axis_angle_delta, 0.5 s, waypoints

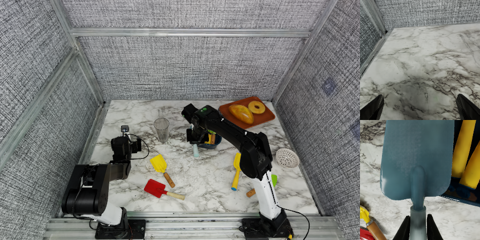R 360 -19 101, 8 7 -99, 3 -100 -7, 20. L 394 325 95, 90 14 -42, 11 -99 -11, 91. Camera -124 66 883, 63 -1 -78, -1 -100 1

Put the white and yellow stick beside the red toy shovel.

right position: -12.1 7.1 -2.4; rotation: 0.18 -0.12 0.98 17.8; gripper: 0.0
left position: 0.0 0.0 0.0
